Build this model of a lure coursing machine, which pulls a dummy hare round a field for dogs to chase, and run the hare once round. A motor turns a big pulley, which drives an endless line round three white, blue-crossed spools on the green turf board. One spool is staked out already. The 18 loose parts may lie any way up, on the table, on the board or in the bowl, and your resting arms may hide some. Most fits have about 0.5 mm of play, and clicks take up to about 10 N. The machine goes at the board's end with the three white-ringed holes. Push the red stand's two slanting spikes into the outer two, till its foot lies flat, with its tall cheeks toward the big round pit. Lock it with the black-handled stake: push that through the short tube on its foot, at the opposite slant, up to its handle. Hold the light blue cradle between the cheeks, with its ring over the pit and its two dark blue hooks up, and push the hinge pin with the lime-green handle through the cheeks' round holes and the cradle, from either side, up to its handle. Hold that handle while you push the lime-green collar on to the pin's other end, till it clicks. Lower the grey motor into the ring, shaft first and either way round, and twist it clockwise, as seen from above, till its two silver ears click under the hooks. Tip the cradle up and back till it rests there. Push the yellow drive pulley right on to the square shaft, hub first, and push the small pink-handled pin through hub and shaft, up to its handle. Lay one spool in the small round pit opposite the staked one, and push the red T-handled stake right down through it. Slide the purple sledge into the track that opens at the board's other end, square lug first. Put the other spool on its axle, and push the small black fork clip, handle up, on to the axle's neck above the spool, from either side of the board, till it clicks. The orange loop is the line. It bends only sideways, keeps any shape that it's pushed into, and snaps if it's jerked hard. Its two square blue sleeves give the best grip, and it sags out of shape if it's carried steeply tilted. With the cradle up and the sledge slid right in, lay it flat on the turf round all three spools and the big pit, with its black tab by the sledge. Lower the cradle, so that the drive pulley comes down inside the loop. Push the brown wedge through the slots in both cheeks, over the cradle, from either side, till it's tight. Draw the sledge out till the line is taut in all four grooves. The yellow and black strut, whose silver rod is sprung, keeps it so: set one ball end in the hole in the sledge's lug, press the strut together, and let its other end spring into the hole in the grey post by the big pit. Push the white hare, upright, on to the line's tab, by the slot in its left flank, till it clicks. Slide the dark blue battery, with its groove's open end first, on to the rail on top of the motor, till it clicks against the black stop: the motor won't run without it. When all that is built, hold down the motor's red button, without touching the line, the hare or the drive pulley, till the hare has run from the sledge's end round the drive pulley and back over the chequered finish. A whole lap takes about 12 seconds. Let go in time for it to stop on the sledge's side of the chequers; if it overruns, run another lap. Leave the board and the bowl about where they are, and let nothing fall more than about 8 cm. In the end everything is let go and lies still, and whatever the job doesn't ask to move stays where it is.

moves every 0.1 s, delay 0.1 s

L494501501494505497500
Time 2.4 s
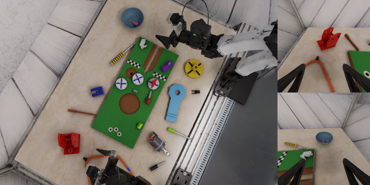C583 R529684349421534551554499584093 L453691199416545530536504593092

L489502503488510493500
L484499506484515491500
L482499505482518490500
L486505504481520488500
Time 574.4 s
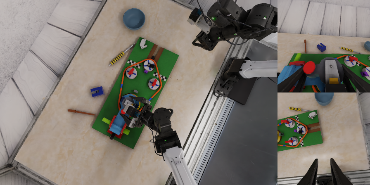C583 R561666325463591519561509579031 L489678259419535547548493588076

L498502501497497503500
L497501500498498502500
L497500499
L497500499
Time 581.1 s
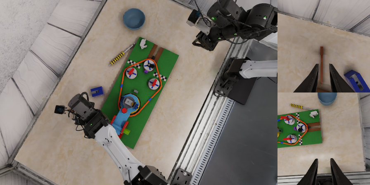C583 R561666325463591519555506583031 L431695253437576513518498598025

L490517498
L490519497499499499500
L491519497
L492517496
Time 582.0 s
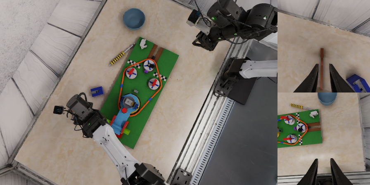C583 R561666325463591519555506583031 L429698253437576513517497598025

L496511497
L497507497
L499502499
L500498501
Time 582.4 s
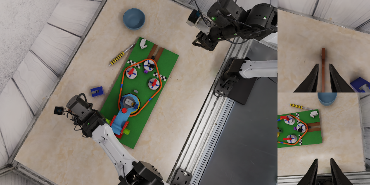C583 R561666325463591519555506583031 L428701252438577512517498599025

L500497501
L500497501
L501498501
L500498501
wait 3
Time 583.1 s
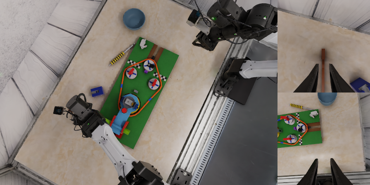C583 R561666325463591519555506583031 L428701252437577512517498599025

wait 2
L494507501
L489513502499500499500
L487516501
L488522497498500497500
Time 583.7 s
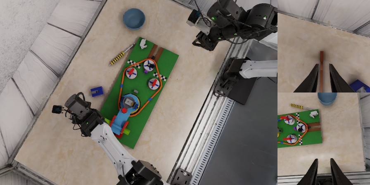C583 R561666325463591519555506583031 L425700254436576513517497598025

L491523494498500497500
L491520495498500497500
L493517497
L494515498
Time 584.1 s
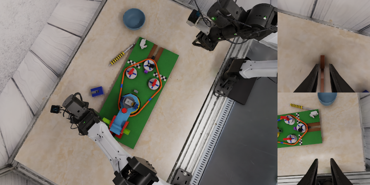C583 R561666325463591519555506583031 L422705254436576512517498599025

L495515497
L495516497
L494516496
L497515496
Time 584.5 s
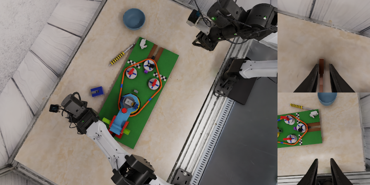C583 R561666325463591519555506583031 L420707254436576513517498598025

L499514495499500497500
L500513495499500497500
L501511496
L500510495
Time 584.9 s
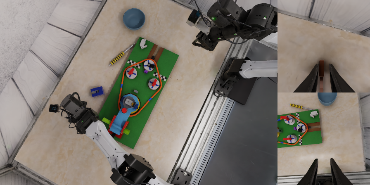C583 R561666325463591519555506583031 L419708254436576513517498598025

L500510495
L501509496
L501507497
L502504499
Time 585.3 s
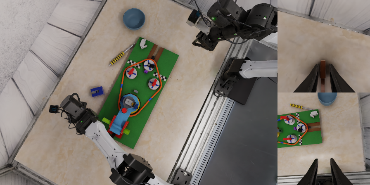C583 R561666325463591519555506583031 L419710253437577512517498599025

L502502500
hold
hold
L501501500499500500475
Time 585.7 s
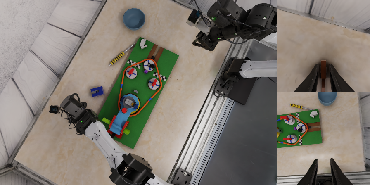C583 R561666325463591519555506583031 L419710253438577512517498599025

L501501500499500500475
L501501500499500500490
L500500500500500500490
L500500500500500500490
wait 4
R500500500501498500500 L504487498499501499490
R500500500502495499500 L507473497498501498490
R500500500502495499500 L511459496498503498490
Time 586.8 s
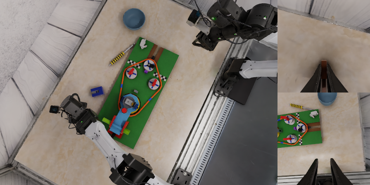C583 R561666325463591519555505583031 L419710253438578512517498599011

R500500500501496499500 L512445497499504499490
L511432499501504501490
L513422500503506503490
L516418500504507504490
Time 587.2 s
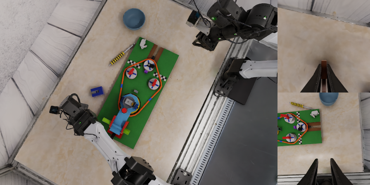C583 R561666325463591519552504585031 L423705250443582509520503598011

L520422498504508503490
L527433495503509502490
L533445493502511500490
L537453493500512499490
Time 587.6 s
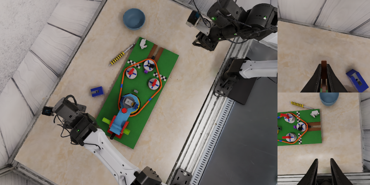C583 R561666325463591519551503586031 L427686249442580514526501597011

L539454494501513499490
L541453494502514500490
L543455493502515500490
L544457492502516500490
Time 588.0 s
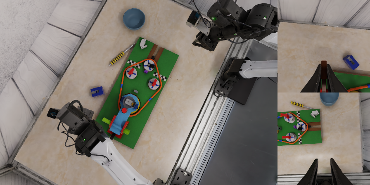C583 R561666325463591519551503586031 L438677245447582519536502593011

L546460492502517500490
L547465492502518500490
L549470491502519500490
L550473491502519500490
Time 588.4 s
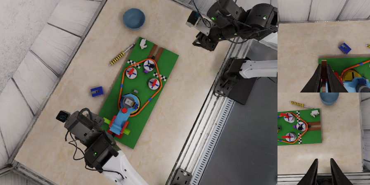C583 R561666325463591518551503586031 L450669242452584526550502587011

L549475491502519500490
L550478492503520501490
L551482492503521501490
L547485492504520501490
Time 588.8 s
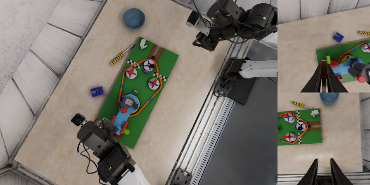C583 R561666325463591518551503586031 L464666237458585532564502577011

L546487494504521501490
L547490494505521501490
L543493496504520502490
L544495497505521502490
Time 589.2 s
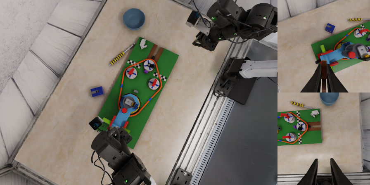C583 R561666325463591519551503586031 L477666233466586539577501564011

L544497498506522503490
L538498499506519502490
L538499501507520503490
L538502503508521503490
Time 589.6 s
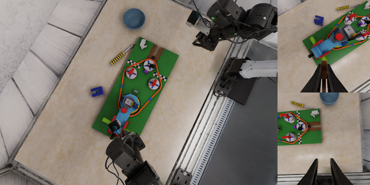C583 R561666325463591519551503586031 L489670230475586544587500549011

L535502503508519503490
L536504505509520503490
L536506508510521504490
L532505508509519503490
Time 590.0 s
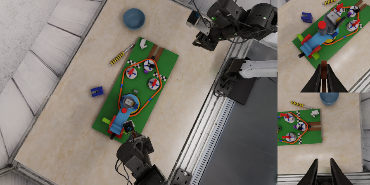C583 R561666325463591519551503586031 L500675229483585549594499534011

L533507510510520503490
L532508513511520504490
L531509512511519504490
L531511514511518504490
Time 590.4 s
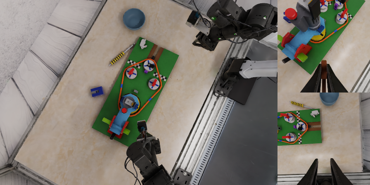C583 R561666325463591519551503586031 L508681229491584553598499519011

L529512516512518504490
L529513517513518504490
L527516516512516503490
L525519516511515502490
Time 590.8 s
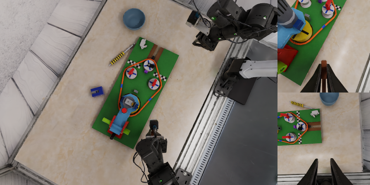C583 R561666325463591519551503586031 L519692231501583556600499500011

L524520516510514501490
L517512513509511501490
L514508512509508501490
L511506511509507501490
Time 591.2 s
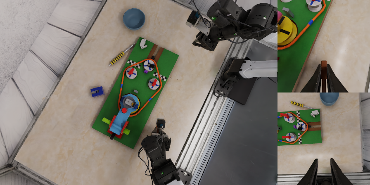C583 R561666325463591519551503586031 L525701232507581558599499489011

L513509509507507500490
L512509507506506500490
L510502507507505500490
L508499507507504500490
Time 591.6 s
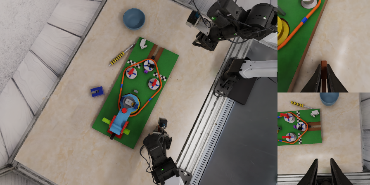C583 R561666325463591519551503586031 L527706233509581558599500485011

L508499505506504499490
L509501504505504499490
L510502502504504499490
L511502502504504499490
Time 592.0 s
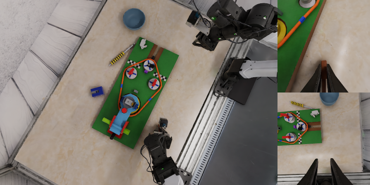C583 R561666325463591519551503586031 L528708233509580559599500484011

L510502502504504498490
L509500502504504498490
L507498503504503499490
L506495504504503499490
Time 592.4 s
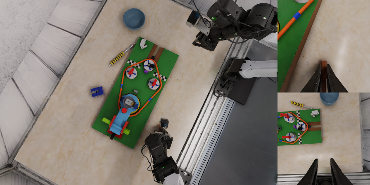C583 R561666325463591519551503586031 L529710233511580559599499483011

L506495503504503499490
L506495503504503499490
L506495503504503499490
L506495502504502499490
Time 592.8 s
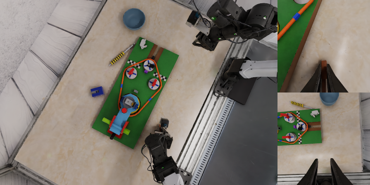C583 R561666325463591519551503586031 L529710233511580559598499482011

L504496502503501499490
L502495502
L500495503
L500497501
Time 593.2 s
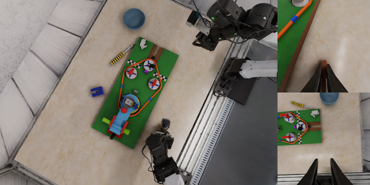C583 R561666325463591519551503586031 L531709233513578561598499480011

hold
hold
hold
hold
L499503500
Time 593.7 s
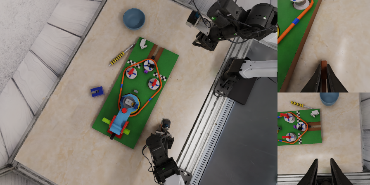C583 R561666325463591519551503586031 L531708234513578562598499480011

L499504501500500501490
L499507500
L500511499
L500510498
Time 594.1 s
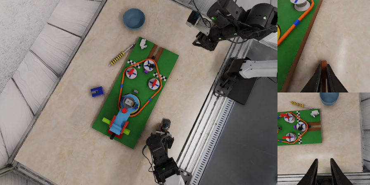C583 R561666325463591519551503586031 L531709234513577563598500480011

L500508498
L499505500
L499504500
L499505499
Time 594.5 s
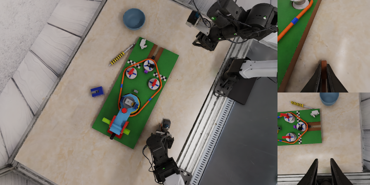C583 R561666325463591519551503586031 L531710234513577563598500480011

L499505498
L499505498
L499503499
L499503498
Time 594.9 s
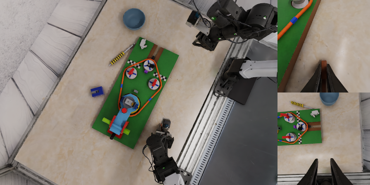C583 R561666325463591519551503586031 L531710234513577562598500480011

L499503499
L499503499498500500514
L499503498498500500513
L499502499499500500511
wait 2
